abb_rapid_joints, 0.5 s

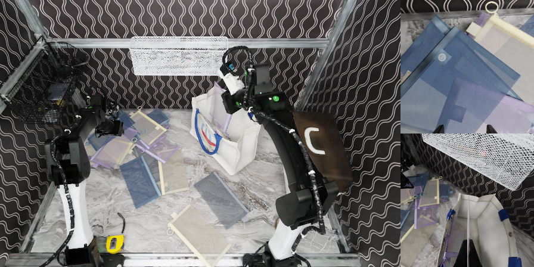R joints 15 100 115 -48 -14 -17, 461 -141 363, 72 45 -53, 58 -81 10, 2. L joints 6 135 114 -46 8 10, 550 337 56, 40 -9 -91, -11 -99 5, 52. Camera -129 -55 885, 63 0 -78, 0 -100 0
T_ROB_R: MoveAbsJ [14.8,100.5,114.9,-47.7,-14.5,-16.6], vmax, fine, tool0;
T_ROB_R: g_MoveTo 2.3;
T_ROB_L: MoveAbsJ [5.7,134.6,113.8,-45.9,8.3,9.6], vmax, fine, tool0;
T_ROB_L: g_MoveTo 52.4;

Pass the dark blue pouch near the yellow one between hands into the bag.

T_ROB_R: MoveAbsJ [17.6,102.0,104.0,-40.0,-10.6,-17.1], vmax, fine, tool0;
T_ROB_R: g_MoveTo 0.0;
T_ROB_L: MoveAbsJ [5.1,136.2,110.3,-39.9,9.2,9.6], vmax, fine, tool0;
T_ROB_L: g_MoveTo 42.2;
